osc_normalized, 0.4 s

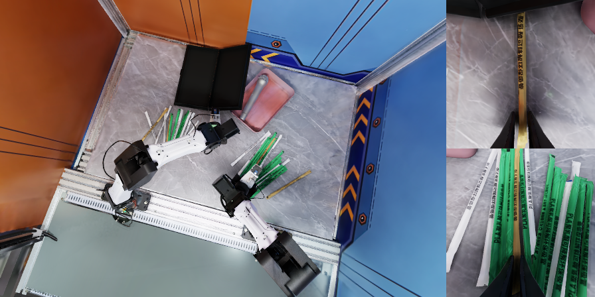R 218 -178 15, 61 -25 -75, -38 -92 0, 9. L 365 10 15, 33 7 -94, 22 -97 1, 17. Camera 164 -76 900, 16 4 -99, 25 -97 0

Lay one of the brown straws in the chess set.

[-0.046, 0.018, -0.017, -0.003, 0.008, 0.005, 0.64, -0.006, -0.001, 0.002, 0.000, 0.000, 0.000, 0.65]
